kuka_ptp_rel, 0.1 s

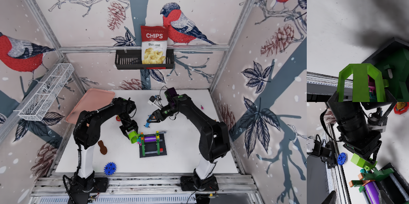R joints 21 99 85 -57 -54 -18, 293 -41 222, -13 83 -55, 70 -32 -64, 47. L joints -28 121 95 -80 27 -56, 260 79 84, -44 -27 -86, 53 -85 -1, 52. Camera -127 -58 881, 64 0 -77, -1 -100 -1

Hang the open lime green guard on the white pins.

R: GRIP(47.5)
L: PTP_REL {A1 0.03, A2 0.17, A3 0.23, A4 -0.11, A5 0.03, A6 0.08}
L: GRIP(11.2)
